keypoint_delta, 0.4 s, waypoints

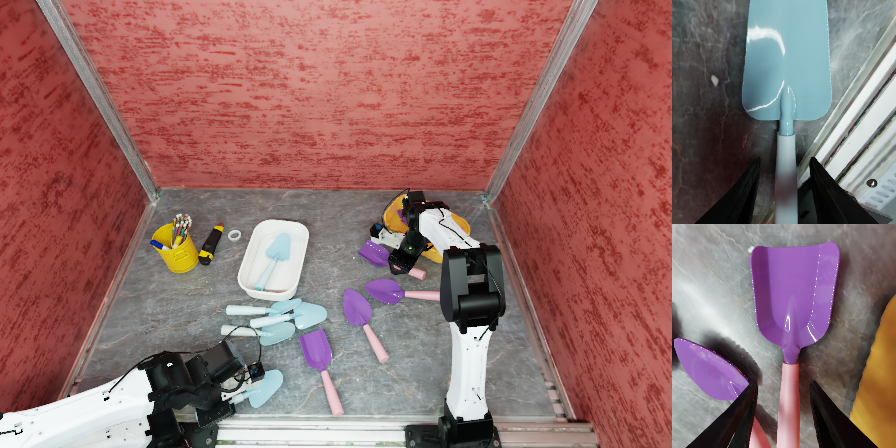R 187 854 548, -17 98 7, 54 3 84, 49. L -236 870 194, 15 99 7, 43 0 -90, 48. Camera 892, 1 78 63, 100 -1 0

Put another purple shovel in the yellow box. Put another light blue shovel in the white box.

R499514506527503538482499467 L503508501506499498503498506
